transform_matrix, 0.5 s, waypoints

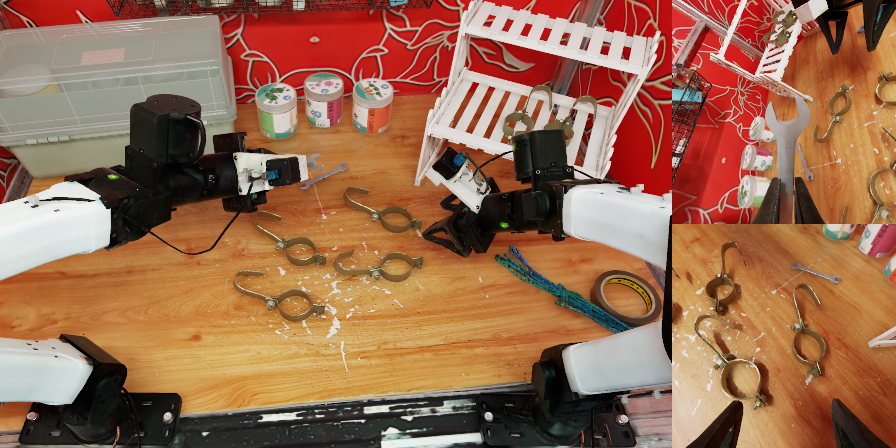R 279 -171 101, 43 64 -64, 85 -52 5, 64. L 277 63 219, 58 -74 -34, -62 -12 -78, 10. Camera -254 -4 708, 65 -1 -76, 0 -100 1
right matrix: 0.301 0.850 0.433 0.279 0.561 -0.525 0.640 -0.171 0.771 0.050 -0.635 0.101; gripper: 0.064
left matrix: -0.537 -0.615 0.578 0.277 -0.662 -0.118 -0.740 0.063 0.523 -0.780 -0.344 0.219; gripper: 0.010

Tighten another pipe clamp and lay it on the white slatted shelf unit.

right matrix: 0.085 0.984 0.158 0.269 0.621 -0.176 0.764 -0.143 0.779 0.033 -0.626 0.096; gripper: 0.069
left matrix: -0.536 -0.616 0.577 0.277 -0.661 -0.119 -0.741 0.063 0.525 -0.778 -0.344 0.219; gripper: 0.000
